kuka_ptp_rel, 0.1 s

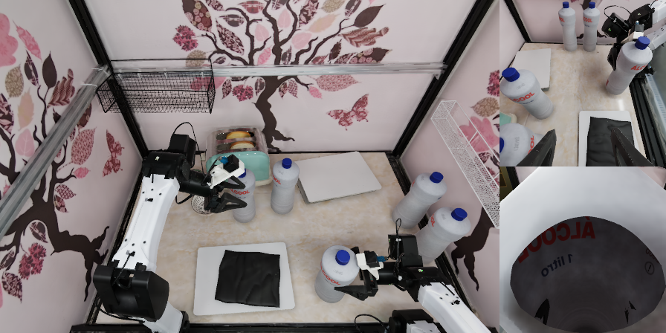R joints 1 47 18 -30 -79 -60, 134 -135 173, 7 99 -15, 100 -7 2, 77. L joints -6 90 98 -80 60 68, 279 121 340, 5 -87 -49, -100 -7 2, 54. Camera -128 87 918, 66 1 -75, -1 -100 -2

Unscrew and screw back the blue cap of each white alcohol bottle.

R: PTP_REL {A1 0.25, A2 -0.29, A3 -0.11, A4 3.57, A5 0.19, A6 4.47}
R: GRIP(37.1)
L: PTP_REL {A1 -2.93, A2 0.50, A3 1.28, A4 1.11, A5 -0.49, A6 -2.16}
L: GRIP(54.4)
